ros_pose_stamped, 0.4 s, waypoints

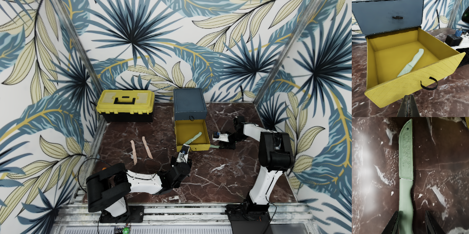R 365 -239 18, 8 46 -89, 99 -14 2, 34. L 259 -6 137, 89 -34 -30, -36 -93 -2, 3. Camera -105 59 902, 62 -2 -78, -1 -100 1
right_pose: {position: {x: 0.3653, y: -0.2392, z: 0.0184}, orientation: {x: -0.733, y: -0.637, z: -0.187, w: 0.149}}
right_gripper: {position: 0.0338}
left_pose: {position: {x: 0.2595, y: -0.0062, z: 0.1370}, orientation: {x: 0.790, y: -0.155, z: 0.585, w: 0.102}}
left_gripper: {position: 0.0031}

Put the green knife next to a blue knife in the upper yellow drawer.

right_pose: {position: {x: 0.3575, y: -0.2372, z: 0.0095}, orientation: {x: -0.732, y: -0.638, z: -0.180, w: 0.155}}
right_gripper: {position: 0.0331}
left_pose: {position: {x: 0.2594, y: -0.0060, z: 0.1364}, orientation: {x: 0.790, y: -0.156, z: 0.584, w: 0.101}}
left_gripper: {position: 0.0024}
